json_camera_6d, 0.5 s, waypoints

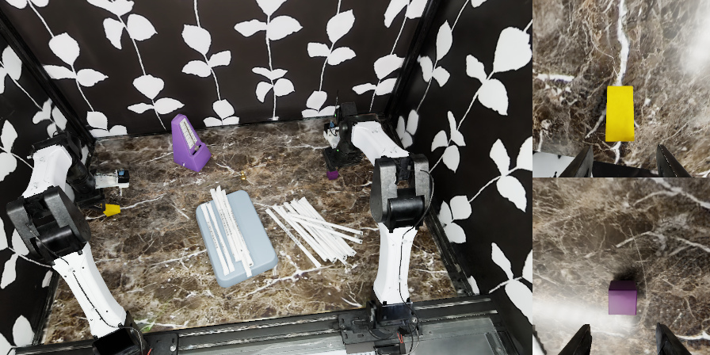R 226 -38 1002, -4 38 93, 96 -25 15, 52. L -508 72 949, 3 58 81, 38 75 -55, 52. Camera 879, -3 -57 -82
{"right": {"position": [0.226, -0.038, 1.002], "rotation": [-0.289, -0.892, 0.348, 0.956, -0.252, 0.149], "gripper": 0.052}, "left": {"position": [-0.508, 0.072, 0.949], "rotation": [0.924, -0.325, 0.201, 0.381, 0.746, -0.547], "gripper": 0.052}}

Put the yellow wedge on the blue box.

{"right": {"position": [0.226, -0.038, 1.002], "rotation": [-0.289, -0.892, 0.348, 0.956, -0.253, 0.147], "gripper": 0.052}, "left": {"position": [-0.506, 0.100, 0.997], "rotation": [0.927, -0.321, 0.193, 0.374, 0.749, -0.548], "gripper": 0.053}}
